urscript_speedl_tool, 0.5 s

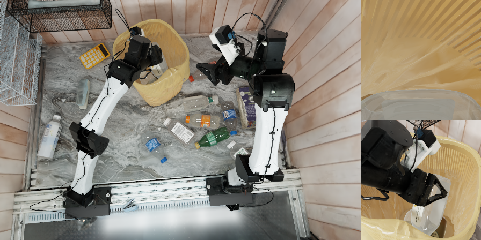R 79 605 352, -74 42 52, 59 4 81, 79. L -113 857 515, 25 67 70, 92 -40 5, 60. Camera 1075, 0 97 26, 100 0 0

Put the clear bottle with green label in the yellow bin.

speedl(in_tool([0.000, 0.000, 0.000, 0.00, 0.00, 0.00]), a=5) # right
rq_move(39) # right
speedl(in_tool([0.000, 0.000, 0.001, 0.00, 0.00, -0.01]), a=5) # left
rq_move(155) # left
